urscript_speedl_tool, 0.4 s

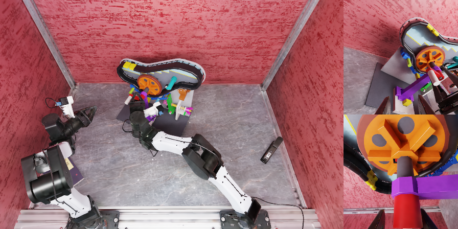R -140 756 614, -15 -3 99, -6 100 2, 41. L -330 760 549, 53 9 84, 68 -65 -35, 35. Camera 962, 2 82 57, 100 -3 0

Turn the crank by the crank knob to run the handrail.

speedl(in_tool([-0.042, 0.001, -0.002, -0.01, 0.04, 0.01]), a=5) # right
rq_move(141) # right
speedl(in_tool([0.000, 0.000, 0.000, 0.00, 0.00, 0.00]), a=5) # left
rq_move(159) # left
